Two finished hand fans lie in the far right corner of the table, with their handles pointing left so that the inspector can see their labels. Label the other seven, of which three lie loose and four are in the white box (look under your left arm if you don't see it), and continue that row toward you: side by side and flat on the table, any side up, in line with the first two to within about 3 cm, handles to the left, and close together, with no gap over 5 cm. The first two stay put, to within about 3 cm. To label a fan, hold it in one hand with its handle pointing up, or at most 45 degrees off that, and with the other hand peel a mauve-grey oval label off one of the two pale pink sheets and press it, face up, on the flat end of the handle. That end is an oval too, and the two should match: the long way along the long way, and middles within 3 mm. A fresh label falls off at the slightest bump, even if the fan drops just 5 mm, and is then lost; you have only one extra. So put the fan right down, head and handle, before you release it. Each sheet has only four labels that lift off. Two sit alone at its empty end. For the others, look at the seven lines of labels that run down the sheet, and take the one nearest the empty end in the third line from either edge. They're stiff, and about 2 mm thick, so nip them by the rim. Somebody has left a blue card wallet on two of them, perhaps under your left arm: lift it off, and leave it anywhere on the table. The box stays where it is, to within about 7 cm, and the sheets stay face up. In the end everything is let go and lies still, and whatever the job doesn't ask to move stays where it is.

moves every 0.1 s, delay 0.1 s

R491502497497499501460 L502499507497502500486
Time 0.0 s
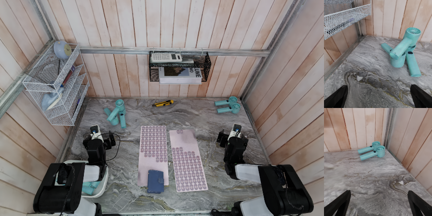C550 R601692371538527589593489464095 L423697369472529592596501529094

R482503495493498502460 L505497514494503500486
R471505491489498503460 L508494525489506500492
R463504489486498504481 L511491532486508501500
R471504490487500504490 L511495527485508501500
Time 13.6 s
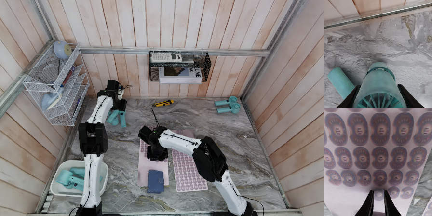C550 R501722343500600500600500504019 L440705422502589546599506485054

R507453500509510509500 L522458468497493494490
R506457500509510508500 L524465469496492494490
R508460500509510508500 L526472467494490493490
R509461501509511508500 L525478464491489493490
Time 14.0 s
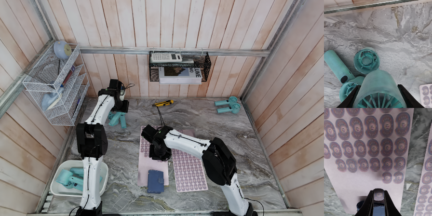C550 R502715342494600505600506497019 L447700413504592540599500490054

R510462501509511507500 L522480464491489493490
R510459501510512508500 L523478463491488492490
R510458502510513508500 L524478461490487492490
R511461501510512508500 L524476463491488492490
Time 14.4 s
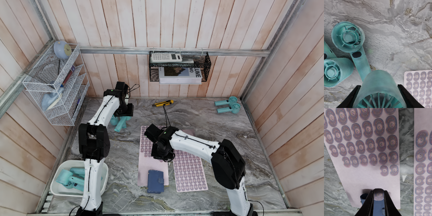C550 R504709341489599509599512489019 L455701402505596528600495500054

R511460501510513508500 L526477462491488491490
R512461501510513508500 L528480460489487490490
R512462501510512507500 L525481463490488491490
R513461501510513507500 L527482464489487491490
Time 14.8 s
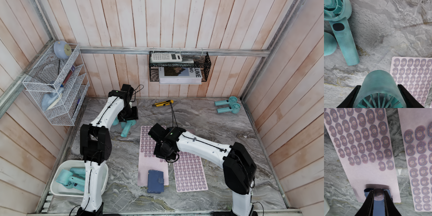C550 R507703340485598516596518480019 L463700393509598518599489512054

R513460500510513508500 L529483462487487491490
R512464500510512507500 L525483466489488492490
R513462499510512508500 L527484465487487491490
R513461499511513508500 L529485463486486491490
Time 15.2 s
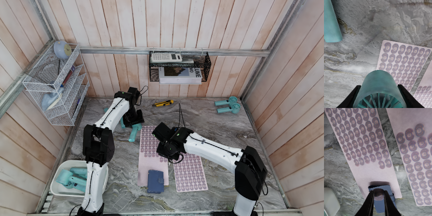C550 R509696340481596522593525472019 L472701384514599507596485524054

R512465498510511507500 L523484469488488492490
R512462498510513508500 L527487468486487492490
R513461498511514508500 L530488466484486491490
R513467498509512507500 L524489472486488493490
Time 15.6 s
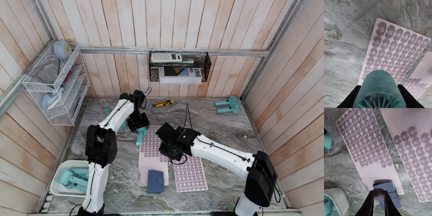C550 R511690339479593530588532465019 L480701377520598497591482537054

R514464497510512508500 L528493471483488492490
R516462498511514509500 L531497470481486492490
R518458497512516509500 L536502469477484491490
R518455497512517510500 L541506470475483491490
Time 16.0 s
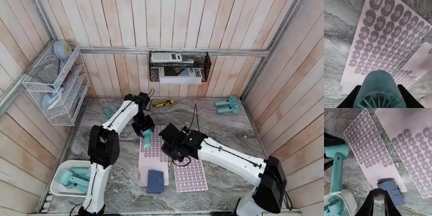C550 R514683338477590537582539458019 L488701370528595488585482549054

R518456497512517510500 L543507470474483491490
R520461497511516509500 L540505472475483492490
R519470497509513506500 L529498478480487493490
R518476498507513504500 L525495482482488493490
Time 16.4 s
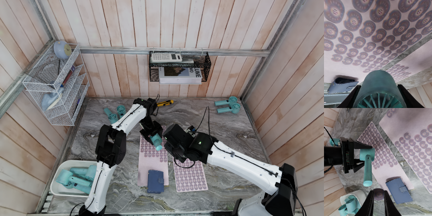C550 R515674338474584547572550452019 L500706363536589473577488563054

R516480499507512503500 L522494484484489494490
R514481498506511503500 L520495485485490495490
R511485500505509502500 L518496485487492495490
R509489501504507501500 L515496487489494495490
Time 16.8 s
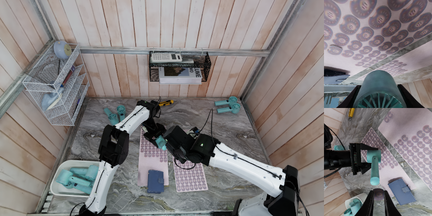C550 R517672337477583551567552447019 L506707360542585467570492571054

R507491503504505500500 L512496489490495496490
R505493503504504499500 L509497489490495497490
R504496503503503498500 L507498490491497497490
R503495503503503498500 L506498491492498498490
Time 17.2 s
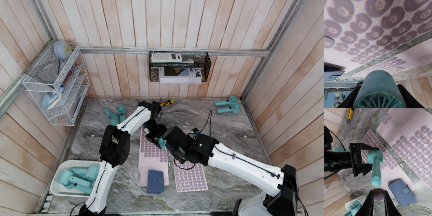C550 R517674338479583551567550445019 L509707360546582466567494574054

R502494503503503499500 L504498491493498498490
R503490503504503500500 L504497492494499498490
R504488502504503500500 L504495492494499498490
R505486502505503501500 L503495492494499498490
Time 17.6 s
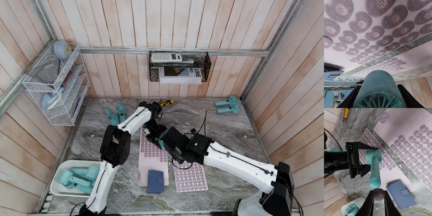C550 R516676338482585550568548444019 L509707359546582465566495575054

R505485502505503501500 L503496492495499498490
R506486501505502501500 L501496494496499499490
R506485501505502501500 L500497496
R505486501504502501500 L499498497
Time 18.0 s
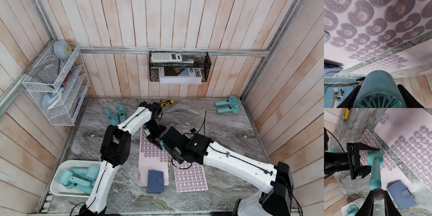C550 R516676339482584551568548444019 L510707358548579463565496576054

R505487500503502502500 L499499499
R504488500502501502500
R502492499
R501497500
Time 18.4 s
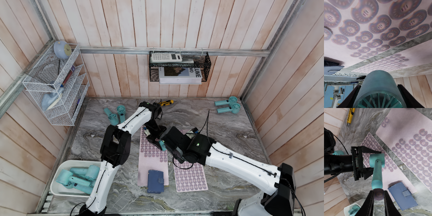C550 R517673339482582554566550445019 L510706357548579461565497576054

hold
R499503500
R499503500
R499503500
R499503500
R499503500
R499503500
R499502500
R499502500
R499502500
R499502500
R499502500
R499502500
hold
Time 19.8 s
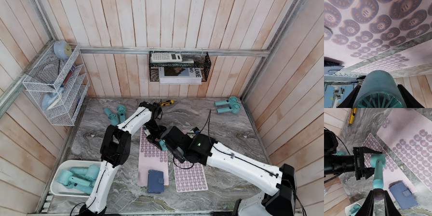C550 R517673339482582554566551445019 L510706357548579461565497576054

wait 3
R498504501
R497507503499500498500
R495509504
R496507504
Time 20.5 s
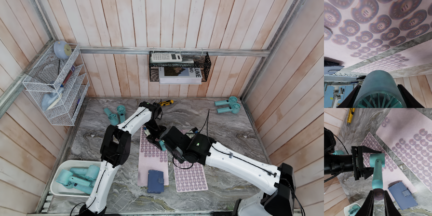C550 R517674339483583553567549444019 L510706357548579461565497576054

R496505503500500499500
R495503504500500499500
R494504504
R495505504
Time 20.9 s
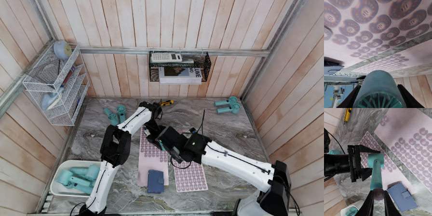C550 R516677340485584552568547444019 L510706357548579462565497576054

R498503503
R498500503
R499499502
hold
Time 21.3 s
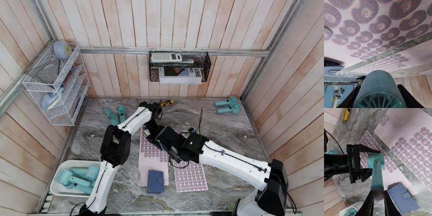C550 R515678340485585551569546444019 L510706357548579462565497576054

hold
hold
hold
hold
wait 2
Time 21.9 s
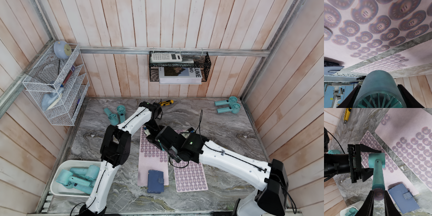C550 R514677340485584552568547444019 L510706357548579462565497576054

hold
R501501501500501499500
R502501501
R502501501
R502500501
hold
hold
R502500501
R502500502
R502500502
R502500502
R501499502
R501499501
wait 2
R500501502499501499500
R498503502
R498504502
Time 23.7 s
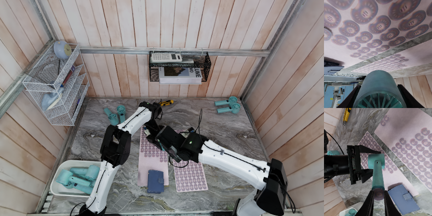C550 R515678341486584552568546443019 L510706357548579462565497576054

R500504500
R500502499
R500502499
R500502499
R500502499
R500502499
R500502499
R500502499
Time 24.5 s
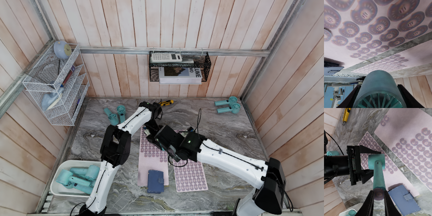C550 R514678341487585552568546443019 L510707357548579462565497576054

R500502499
R500502499
R500502499
R500502499
R500502499
R500502499
R500502499
R500502499
hold
R500502500
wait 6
R504494499501500501500
R508487498502501503500
R508487498502501503500
R508487498502501503500 L501499498
R507486499502501503500
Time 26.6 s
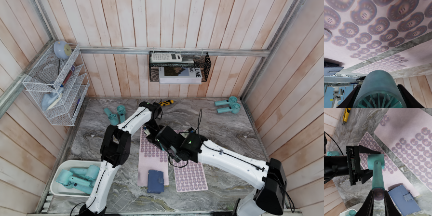C550 R515678341486584552568546443019 L510707358548579462565497576054

R506486499502501503500
R505486500502501503500
R505486500502501503500
R504487500
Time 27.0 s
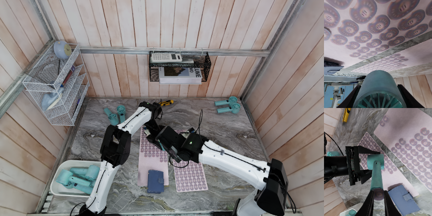C550 R516678341486584552567547443019 L510706357548579462565497576054

R502490500
R500494500
hold
hold
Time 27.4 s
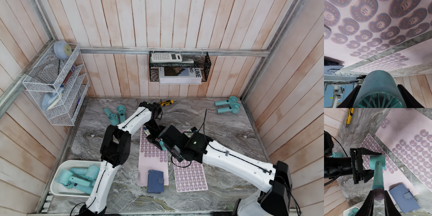C550 R517675341484583553566549443019 L510706357549578461565497576054

hold
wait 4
R497502501499499499500
R496504501
R494507501499499498500
